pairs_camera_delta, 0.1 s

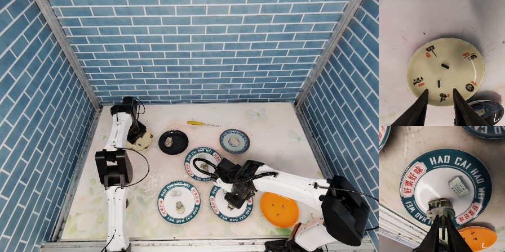R 181 293 834, 1 61 80, 63 -62 47, 12. L -256 66 1033, -1 52 86, 64 -66 40, 44. Camera 899, -1 -62 -79

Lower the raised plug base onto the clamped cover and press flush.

R: position x=+0 y=+0 z=+0 rotation rx=+0.0 ry=+0.1 rz=+0.0 grip=-12 | L: position x=+4 y=+4 z=-5 rotation rx=-1.4 ry=-0.1 rz=-1.1 grip=-1
